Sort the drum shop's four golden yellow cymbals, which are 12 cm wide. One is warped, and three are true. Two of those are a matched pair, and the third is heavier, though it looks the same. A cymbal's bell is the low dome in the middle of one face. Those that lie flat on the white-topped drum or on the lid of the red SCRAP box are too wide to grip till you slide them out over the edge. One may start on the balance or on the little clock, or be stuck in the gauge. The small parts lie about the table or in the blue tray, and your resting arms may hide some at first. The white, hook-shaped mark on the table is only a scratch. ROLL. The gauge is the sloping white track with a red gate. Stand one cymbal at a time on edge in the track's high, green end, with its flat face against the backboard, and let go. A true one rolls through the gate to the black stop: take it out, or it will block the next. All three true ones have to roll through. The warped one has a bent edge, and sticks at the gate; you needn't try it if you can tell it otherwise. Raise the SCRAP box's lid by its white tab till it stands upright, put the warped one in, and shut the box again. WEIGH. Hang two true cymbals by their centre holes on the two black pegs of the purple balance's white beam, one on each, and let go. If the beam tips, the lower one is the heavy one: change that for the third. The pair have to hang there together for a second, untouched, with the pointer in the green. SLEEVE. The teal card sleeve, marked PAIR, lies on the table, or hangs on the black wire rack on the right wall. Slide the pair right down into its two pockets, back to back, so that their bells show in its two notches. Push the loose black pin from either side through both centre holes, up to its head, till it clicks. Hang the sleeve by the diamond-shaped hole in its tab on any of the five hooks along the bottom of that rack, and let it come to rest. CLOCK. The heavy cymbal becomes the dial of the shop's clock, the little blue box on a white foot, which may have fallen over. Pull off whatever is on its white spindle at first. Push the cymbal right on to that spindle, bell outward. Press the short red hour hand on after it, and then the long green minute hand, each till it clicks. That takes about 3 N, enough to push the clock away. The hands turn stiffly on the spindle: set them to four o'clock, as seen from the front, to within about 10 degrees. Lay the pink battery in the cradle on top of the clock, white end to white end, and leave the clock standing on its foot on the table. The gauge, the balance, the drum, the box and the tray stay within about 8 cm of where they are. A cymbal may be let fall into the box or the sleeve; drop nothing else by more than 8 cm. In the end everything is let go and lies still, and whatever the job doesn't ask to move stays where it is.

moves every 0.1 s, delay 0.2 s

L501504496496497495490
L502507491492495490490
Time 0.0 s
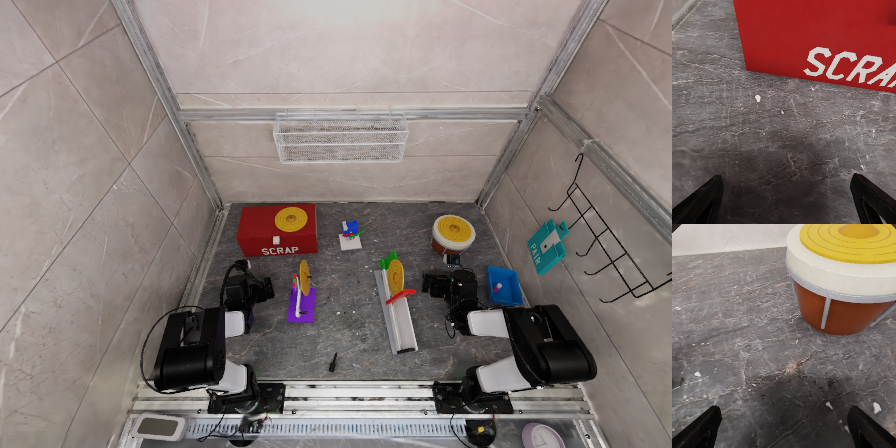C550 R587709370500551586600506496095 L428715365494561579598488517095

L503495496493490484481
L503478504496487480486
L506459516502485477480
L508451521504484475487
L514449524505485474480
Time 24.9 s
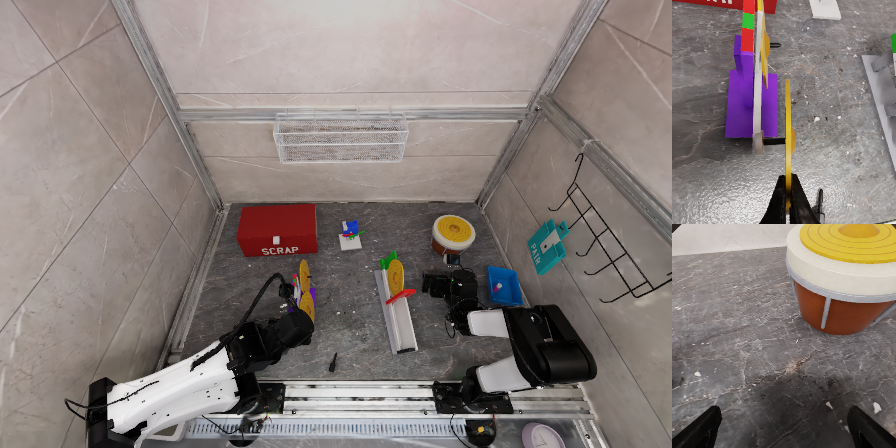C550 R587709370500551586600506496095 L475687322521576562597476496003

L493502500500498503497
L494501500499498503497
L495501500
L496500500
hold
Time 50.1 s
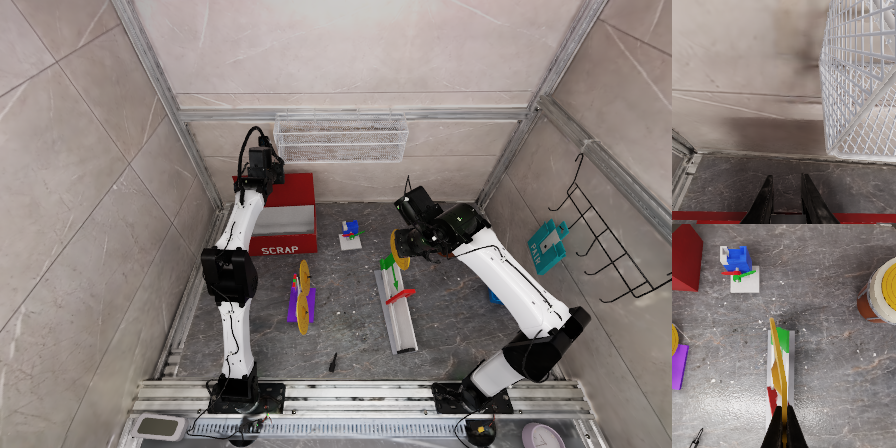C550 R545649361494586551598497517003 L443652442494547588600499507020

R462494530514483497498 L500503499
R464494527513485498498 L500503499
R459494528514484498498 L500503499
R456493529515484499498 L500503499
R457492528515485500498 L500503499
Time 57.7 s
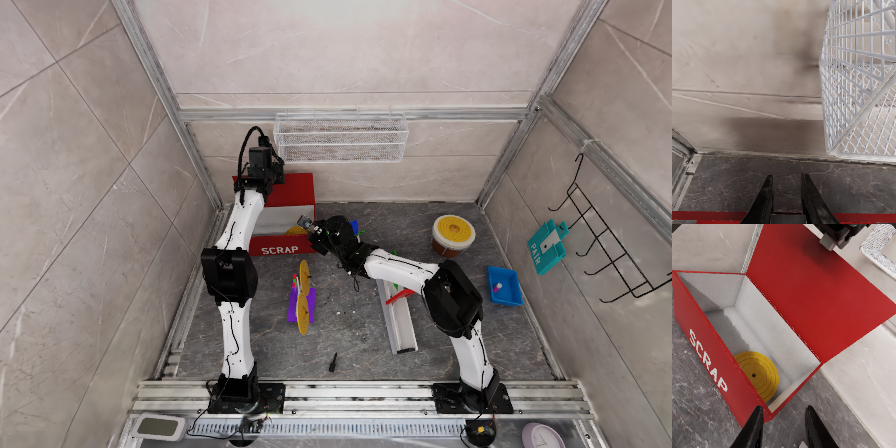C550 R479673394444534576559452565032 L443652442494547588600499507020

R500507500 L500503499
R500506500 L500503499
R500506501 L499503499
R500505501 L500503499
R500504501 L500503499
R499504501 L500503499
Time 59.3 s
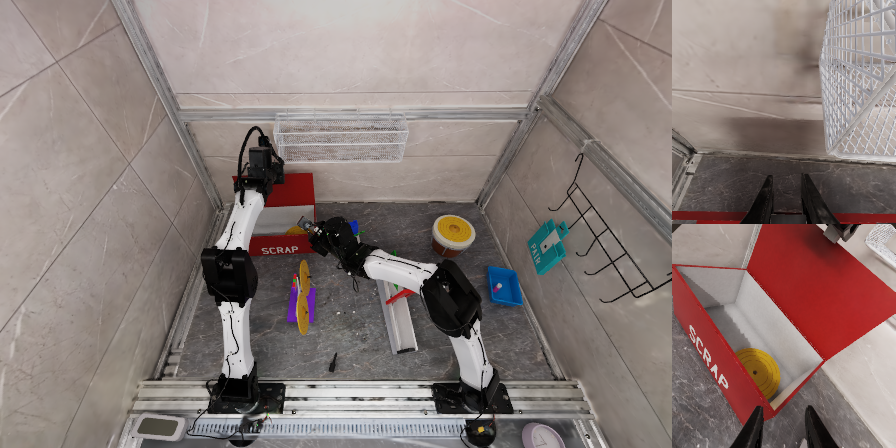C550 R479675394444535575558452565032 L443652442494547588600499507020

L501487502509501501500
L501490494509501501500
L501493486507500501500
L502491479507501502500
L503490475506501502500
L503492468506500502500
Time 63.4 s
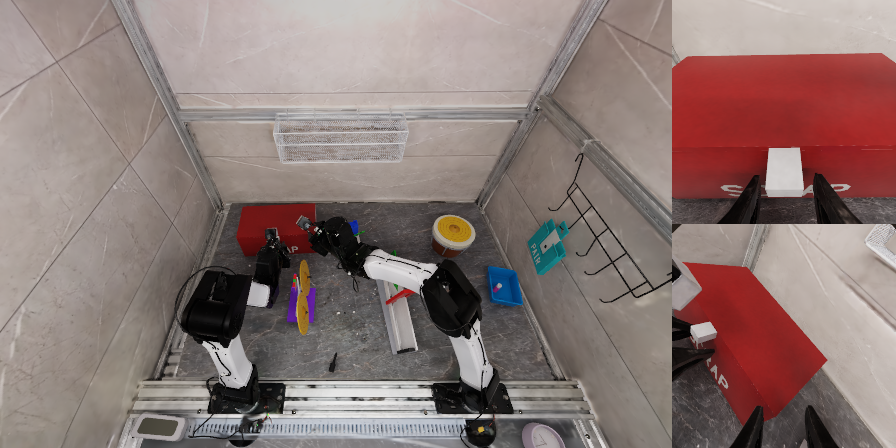C550 R479675394444535575558452565032 L446696396495530595600500506039

L500498489500499500500
L500500488
L501505485
L502508485496500500500
L502509484496500500500
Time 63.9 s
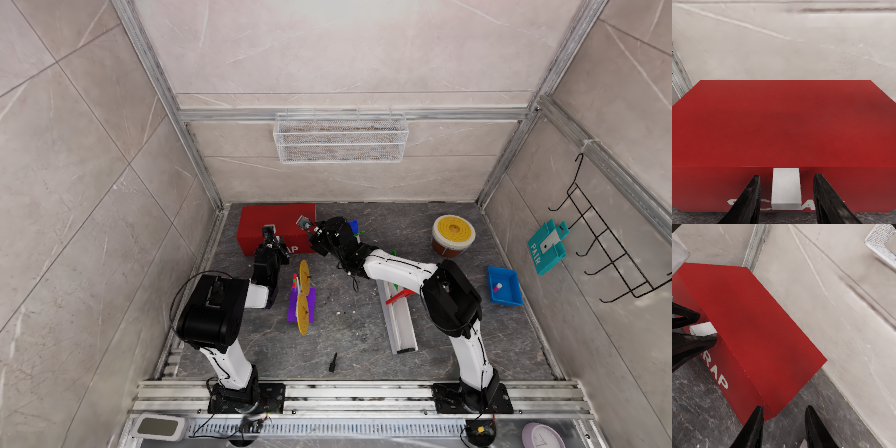C550 R479675394444535575558452565032 L446691395494525597600499506039

L502508485496500500500
L503511485496500501500
L504513485495500501500
L504513486495501501500
L504511488496501500500
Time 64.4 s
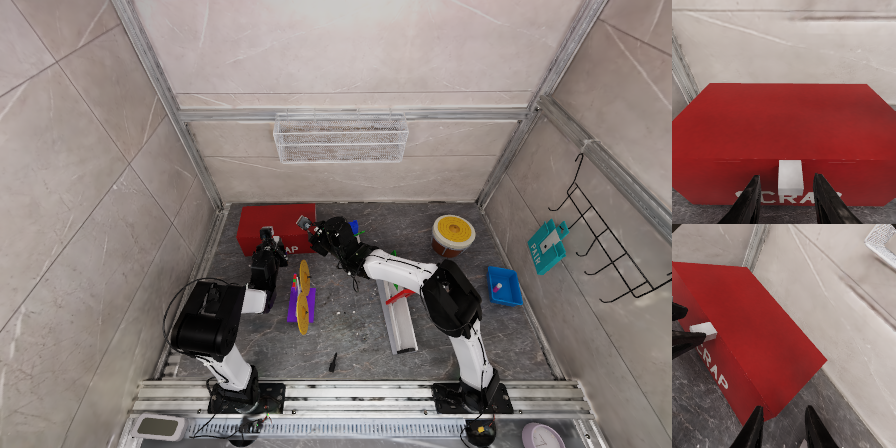C550 R479675394444535575558452565032 L445690391494524597600499507039

L504512490495501500500
L504514492495501500500
L504514493495501500500
L504516493495501500500
L504516493494501500500
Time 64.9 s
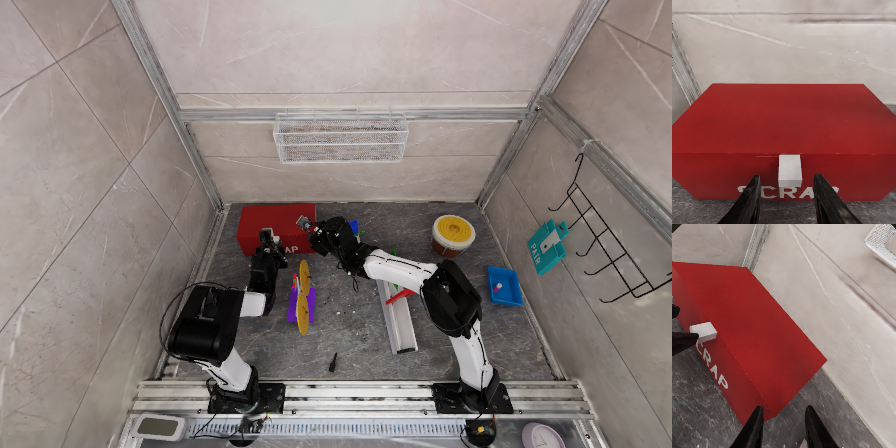C550 R479675394444535575558452565032 L445689390494523597600499506039

L504513494495501500500
L503509496496500500500
L501506497
L500503499
hold
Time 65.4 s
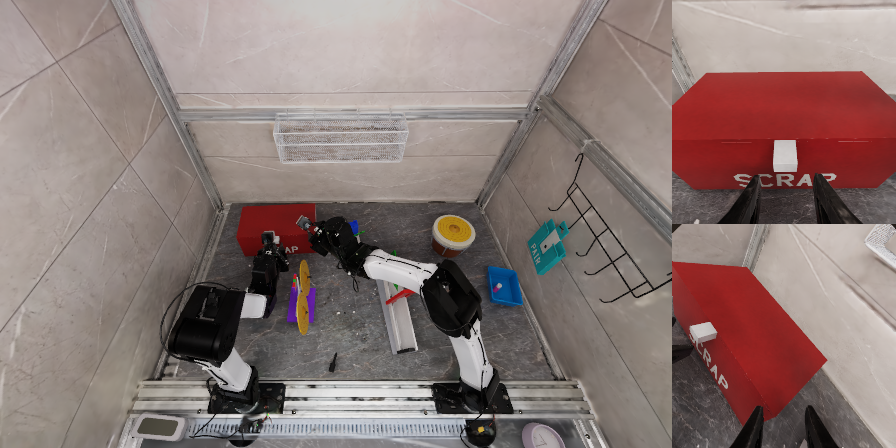C550 R479675394444535575558452565032 L447692388495527596600500505039

hold
hold
hold
hold
R504499503500498500500 L499512493492500500500
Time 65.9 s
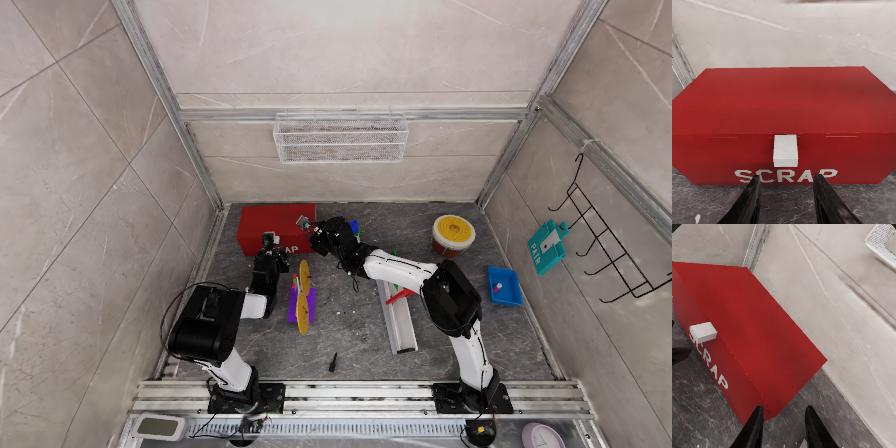C550 R479675394444535575558452565032 L447693388494528596600500506039

R507498506500497501500 L497525486484500499500
R518499513500496500500 L494521477479499498500
R530499521500496500500 L492515472476499497500
R533499521501497500500 L493509472478499497500
R536499518 L492501473478499496494
R534497513501497500500 L492499473478499496494
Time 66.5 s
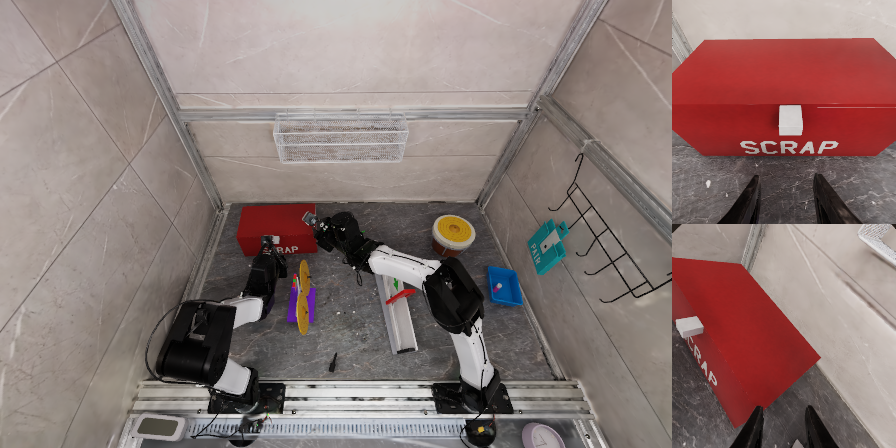C550 R487676401444536574558453567032 L445694380494544589600500507039

R535492513502498501500 L491494471477498495500
R524487507503497501500 L493498476481499496500
R524487507503499501500 L495494473480499495500
R522489506503500501500 L496491469478499494500
R519492503 L496487471480498494500
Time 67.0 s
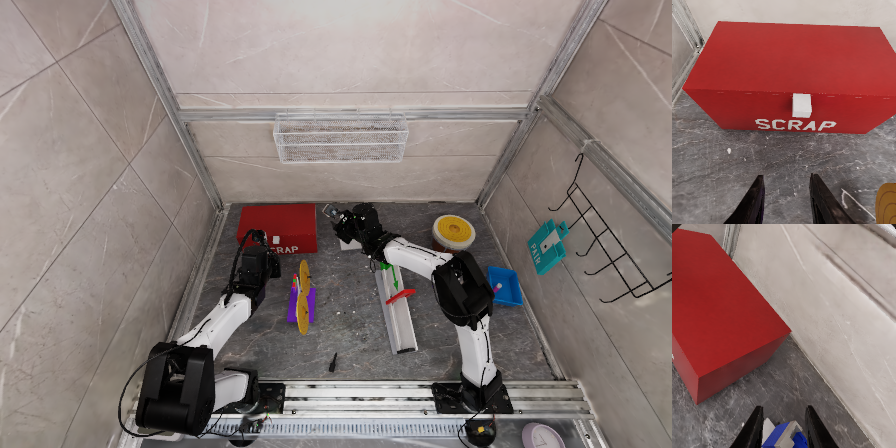C550 R499678408445538575558454567032 L443688373494559581600497509034

R513492500 L497479470480498493495
R507491498503499501500 L499482466477498492495
R502489496503498501500 L500489471479499493500
R501489495503498501500 L503488469478499492500
R501490495503498501500 L506489466475499492500
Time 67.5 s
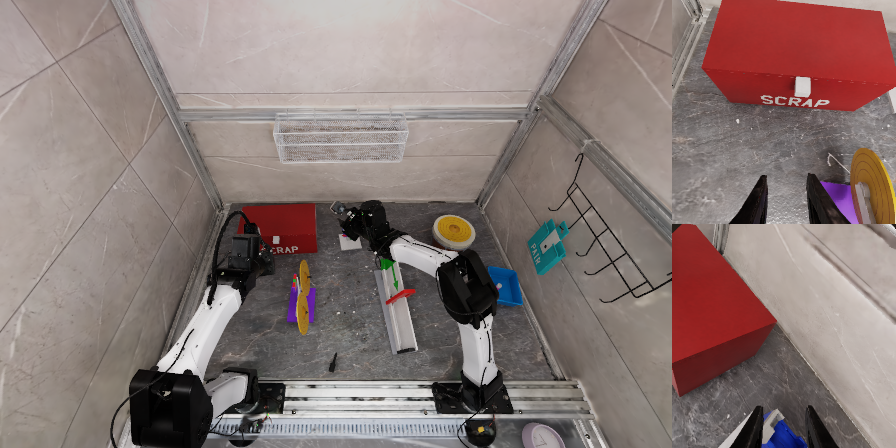C550 R504678410446538575559454566032 L442676365498574567599492512029

R501489495503498501500 L512486468473499490495
R501490496503499501500 L517487469472500490495
R501493498 L524496471471502489500
R501498499 L530501473470503489500
R500503500 L537508482472506489500
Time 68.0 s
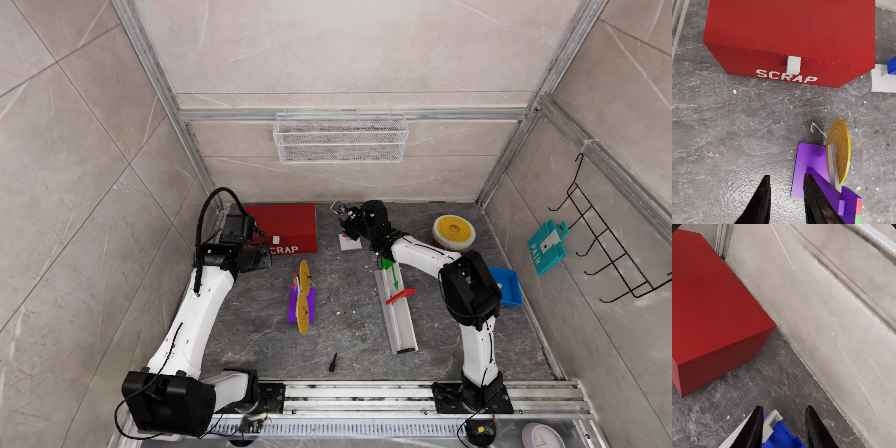C550 R504675409445536575559453565032 L446666358504586551598486516024

R500504500 L542513490474508490500
R500503500 L539522499477509493500
R500503500 L535528506480510496500
R500503500 L528528509484510498500
R500503500 L522528509486508499500
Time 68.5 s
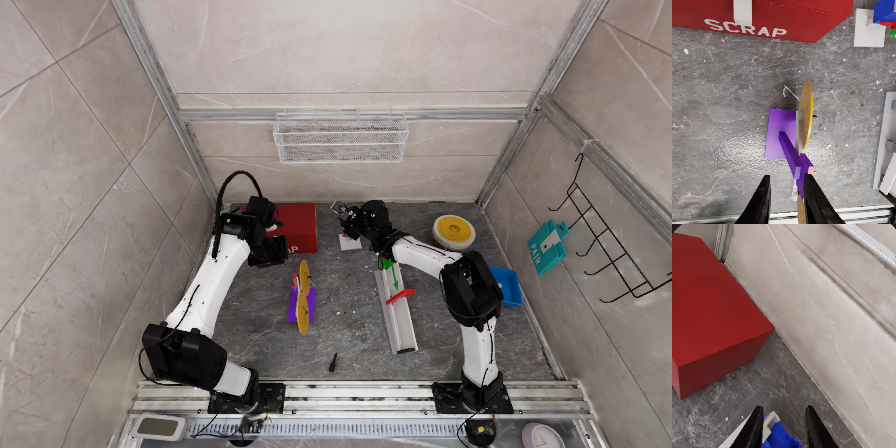C550 R504674409445535576559452565032 L460669357517596524597480511024

R500503500 L516525507489506500500
R500503500 L511522505490505501500
R500503500 L509519503492505501500
R500503500 L507516504493505501500
R500502500 L506514502493505501500
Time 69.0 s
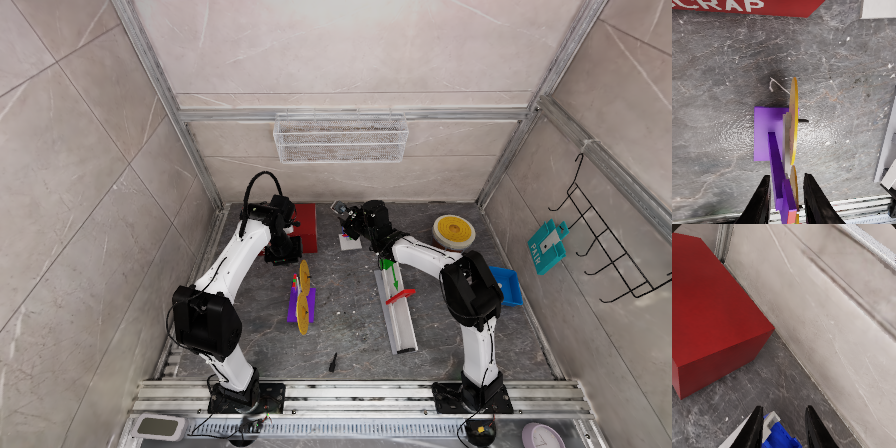C550 R504675409445535576559452565032 L467678361517598510598482507024

R500502500 L505512502494504501500
R500502500 L505512500494504501500
R501502500 L505512499494503501500
R501502501 L505512499494503501500
R501502500 L504512499494503501500
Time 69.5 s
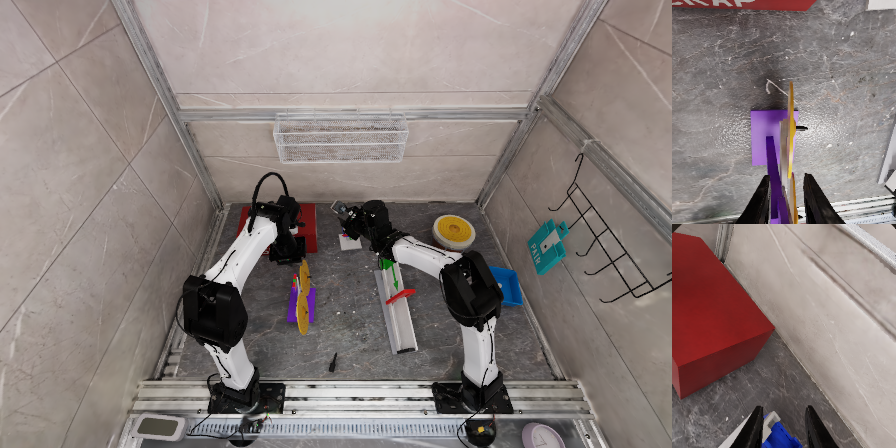C550 R504675409445535576559452565032 L469682363516599506599484505024

L503510499494502501500
L501507499495502501500
L501506498496502501500
L501505497496502501500
L501505497496502500500
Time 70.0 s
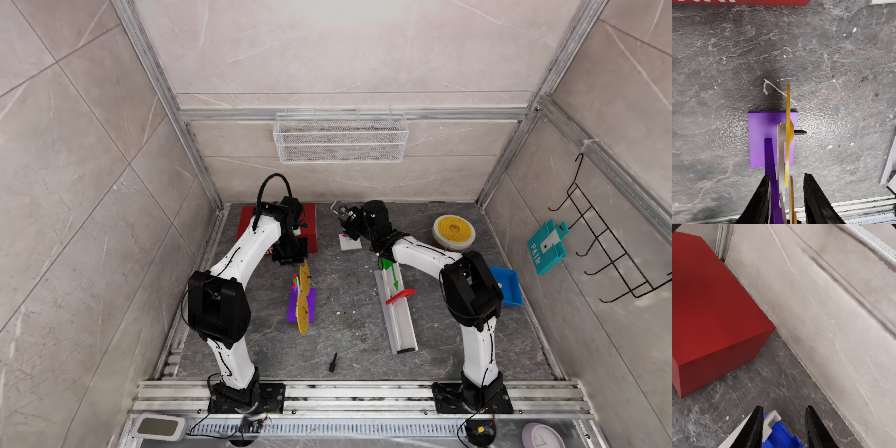C550 R504675409445535576559452565032 L470684363516599504599484504024

L500505497496502500500
L500505498496502500500
L500504498497501500500
L500501498
L500500498
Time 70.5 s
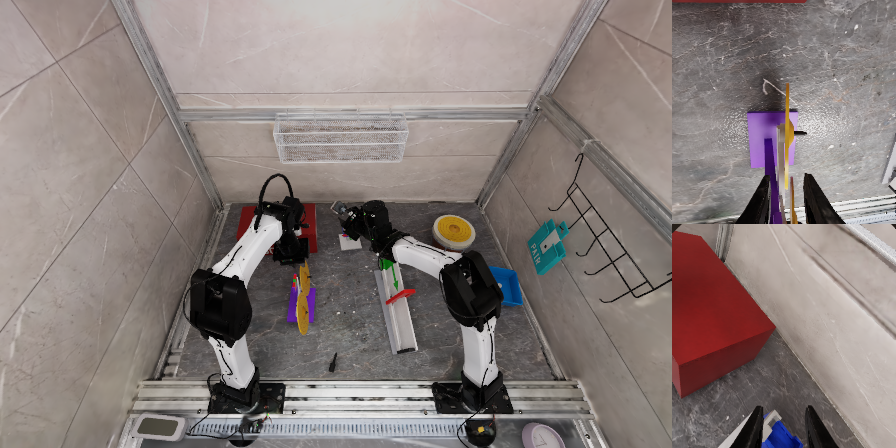C550 R504675409445535576559452565032 L470685363515599502599485503024

hold
hold
hold
hold
L500500501
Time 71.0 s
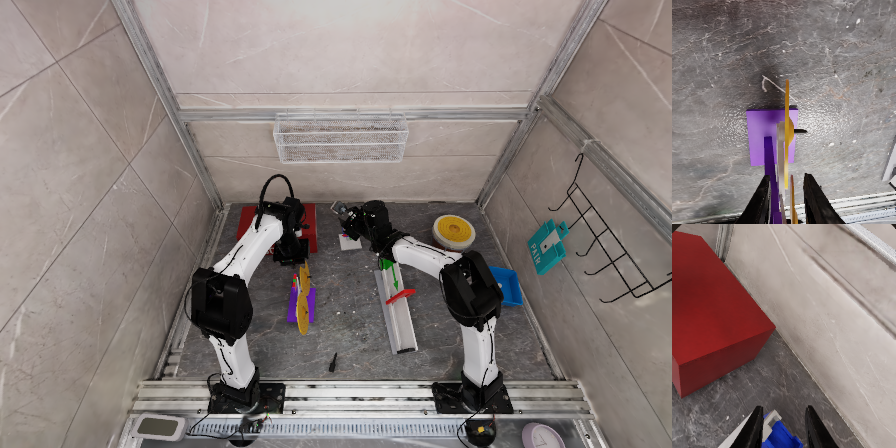C550 R504675409445535576559452565032 L470686363515599500599485503024

L501500503502500499500
L502504504
L502507505503501499500
L503514503
L502519500
L502519498500500500500
L502515498
L502509499
L502507498500500500500
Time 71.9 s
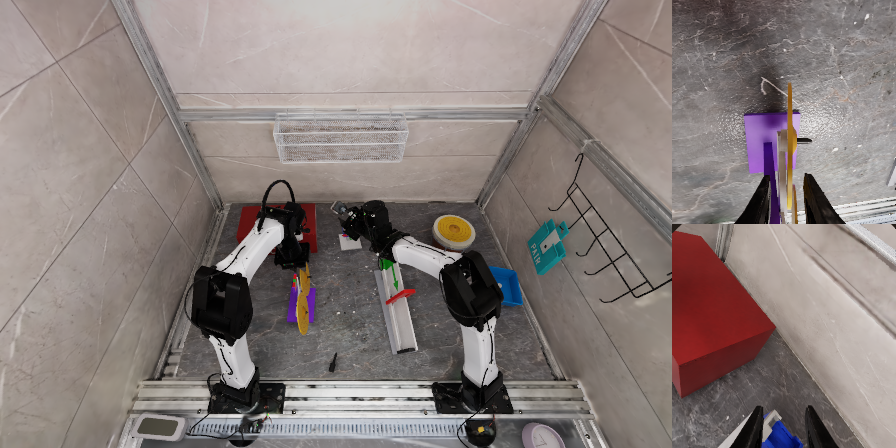C550 R504675409445535576559452565032 L470691363516599500599484503024

L502503499
L502502499
L502502499
L502502499
L502502499500500500475
L501501498500500500475
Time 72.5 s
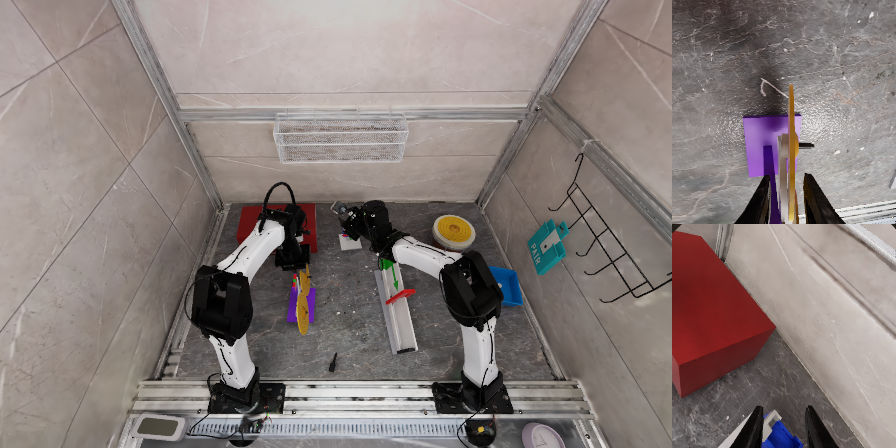C550 R504675409445535576559452565032 L471693363516599500599484503024

L500501499500500500492
L498501499
L498501499
L498501499
L498501499
L499501499
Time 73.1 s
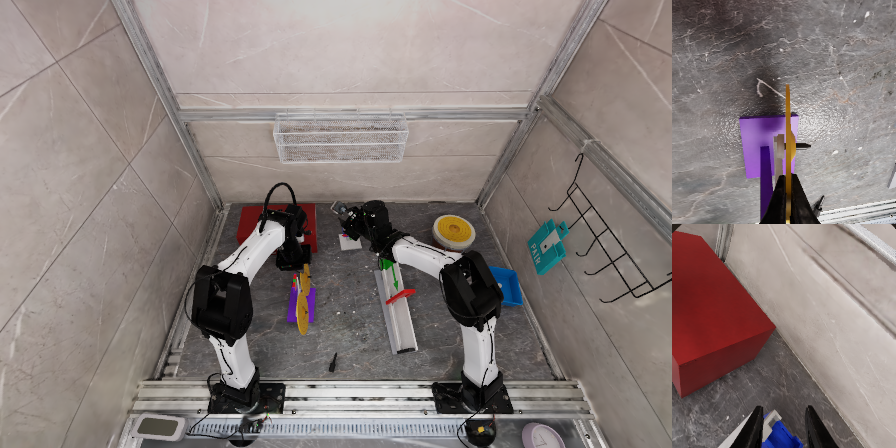C550 R504675409445535576559452565032 L471693362517599500599483502003

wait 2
L501500499500500499497
L503500499
L507499500500499497497
L510498500500499496497
L513498500500500495497
L517497500500500493497
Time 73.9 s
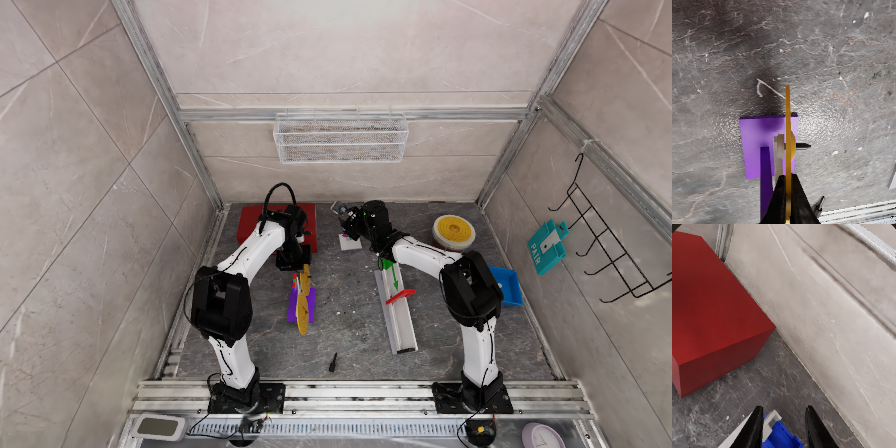C550 R504675409445535576559452565032 L471693362517599500599483502003

L520496500500501492497
L523495500500501491497
L523496499500501491497
L522496498499501491497
L521493495497501492497
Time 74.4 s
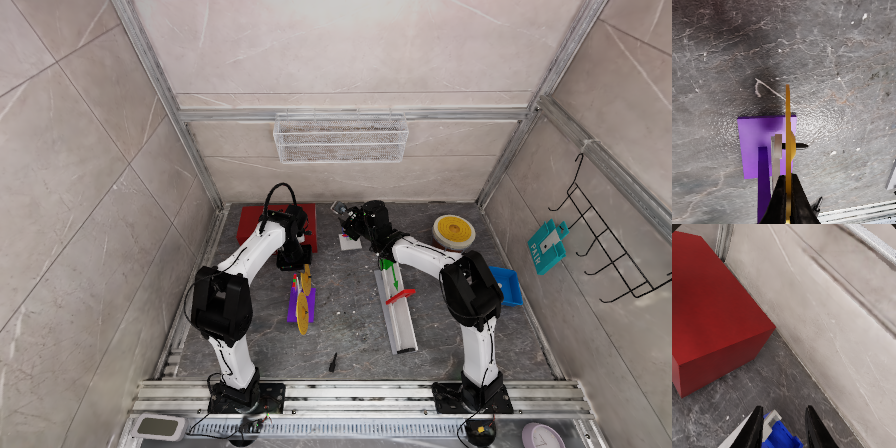C550 R504675409445535576559452565032 L472693362517599501598483503003

L519489493496500493497
L522481494497501493497
L522473497498501493497
L519473499498501493497
L515478500498500494497
